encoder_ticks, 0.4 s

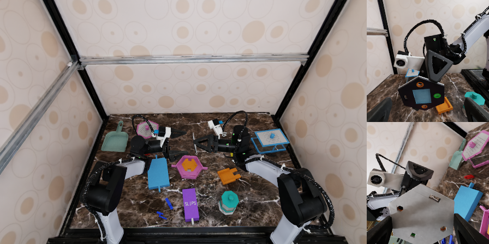R joints 21 101 61 32 -61 55, 370 -9 244, 14 99 -6, 46 -12 -88, 80. L joints -14 105 53 75 70 -18, 356 49 266, 7 -99 14, -99 -8 -6, 93. Camera -109 38 907, 67 2 -74, 2 -100 -1
2286,3192,2741,2414,1355,2671,80,1886,3248,2652,2905,2841,1841,93

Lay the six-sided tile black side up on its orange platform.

2292,3162,2727,2478,1357,2691,39,1886,3248,2652,2905,2841,1841,94
